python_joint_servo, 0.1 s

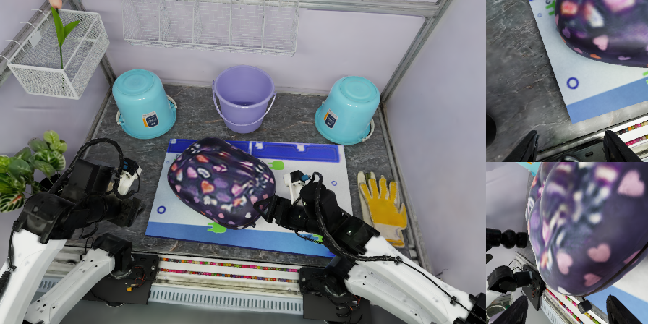R joints 47 38 25 -21 -14 57, 148 -88 154, 37 75 -54, 14 -62 -77, 69. L joints -17 31 49 -78 1 2, 122 260 182, 47 -17 -86, -34 -94 0, 57. Camera -154 -32 865, 53 2 -85, 7 -100 2
right.servo_j([0.826, 0.663, 0.438, -0.366, -0.243, 0.989])
right.gripper.move(0.069)
left.servo_j([-0.302, 0.534, 0.861, -1.363, 0.017, 0.037])
left.gripper.move(0.057)

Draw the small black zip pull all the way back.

right.servo_j([0.903, 0.718, 0.527, -0.484, -0.181, 0.763])
right.gripper.move(0.070)
left.gripper.move(0.058)
